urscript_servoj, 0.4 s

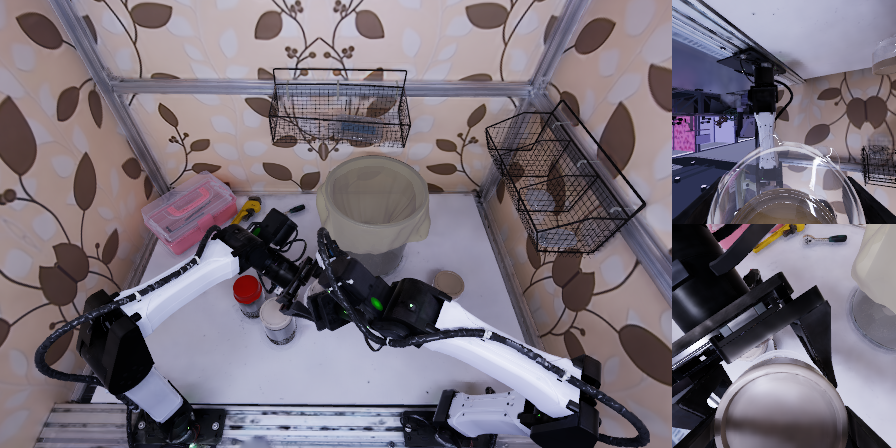R joints 62 71 77 -55 14 29, 189 -35 273, 51 45 -73, 52 -84 -16, 77. L joints -38 95 82 -55 59 -112, 198 -27 235, -36 -80 -48, 90 -44 5, 80. Camera -131 -54 895, 64 1 -77, 1 -100 0
servoj([1.0775, 1.2463, 1.3465, -0.9680, 0.2419, 0.5067]) # right
rq_move(43) # right
servoj([-0.6556, 1.6611, 1.4354, -0.9644, 1.0306, -1.9596]) # left
rq_move(36) # left

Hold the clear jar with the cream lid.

servoj([1.1294, 1.3370, 1.4880, -1.1259, 0.3543, 0.9051]) # right
rq_move(74) # right
servoj([-0.6519, 1.6631, 1.4411, -0.9794, 1.0236, -1.9513]) # left
rq_move(97) # left
